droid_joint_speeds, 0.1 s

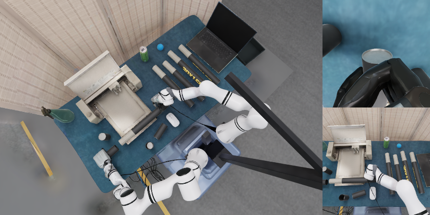R joints 99 -107 41 -40 78 61 -111, 372 60 73, -58 50 -64, 74 1 -67, 48, tips -26 92 121, -37 132 138, -36 83 85, -46 84 66, -63 80 59. L joints -22 -68 2 -66 74 48 -5, 357 527 61, 0 -18 -98, 100 2 0, 47, tips 7 91 121, 21 130 144, 23 80 81, 36 84 68, 53 80 60. Camera 188 199 1258, 15 -13 -98, -65 -76 0

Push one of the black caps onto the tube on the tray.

[0.06, -0.11, 0.00, 0.17, 0.01, -0.01, -0.08, 0.76, 0.000, 0.000, 0.000, 0.000, 0.000, 0.000, 0.000, 0.000, 0.000, 0.000, 0.000, 0.000, 0.000, 0.000, 0.000, 0.00, 0.00, 0.00, 0.00, 0.00, 0.00, 0.00, 0.75, 0.000, 0.000, 0.000, 0.000, 0.000, 0.000, 0.000, 0.000, 0.000, 0.000, 0.000, 0.000, 0.000, 0.000, 0.000]
